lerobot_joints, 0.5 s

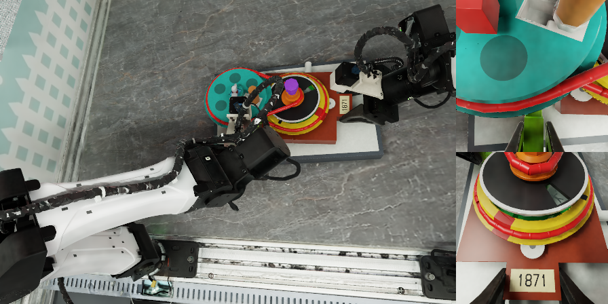R joints 17 107 58 -23 -45 -65, 315 -86 50, 1 73 -68, 100 -1 0, 50. L joints -57 83 38 -24 -27 -50, 221 109 54, 57 -1 -82, -2 -100 0, 18. Camera -1 3 712, 31 21 -93, 7 -98 -20
{"right_j1.pos": 17.0, "right_j2.pos": 107.4, "right_j3.pos": 58.1, "right_j4.pos": -22.8, "right_j5.pos": -44.6, "right_j6.pos": -65.0, "right_grip.pos": 54, "left_j1.pos": -57.4, "left_j2.pos": 82.5, "left_j3.pos": 38.1, "left_j4.pos": -24.0, "left_j5.pos": -27.0, "left_j6.pos": -49.6, "left_grip.pos": 19}

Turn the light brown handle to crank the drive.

{"right_j1.pos": 17.0, "right_j2.pos": 107.4, "right_j3.pos": 58.1, "right_j4.pos": -22.9, "right_j5.pos": -44.7, "right_j6.pos": -65.0, "right_grip.pos": 10, "left_j1.pos": -57.6, "left_j2.pos": 83.2, "left_j3.pos": 38.8, "left_j4.pos": -24.6, "left_j5.pos": -27.5, "left_j6.pos": -50.4, "left_grip.pos": 31}
